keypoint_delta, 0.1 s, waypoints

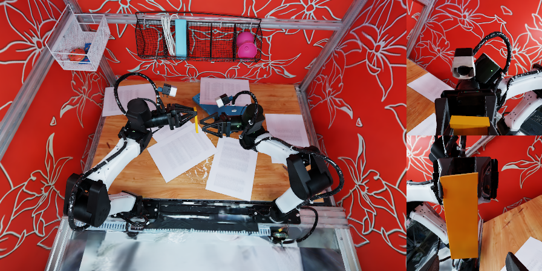R 15 652 395, -99 -5 -10, -11 58 81, 60. L -27 597 416, 98 -5 19, 13 -56 -82, 30. Camera 939, 1 88 47, 100 -2 0

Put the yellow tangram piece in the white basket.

R528499495499497497499502505 L463490513498506514502490489
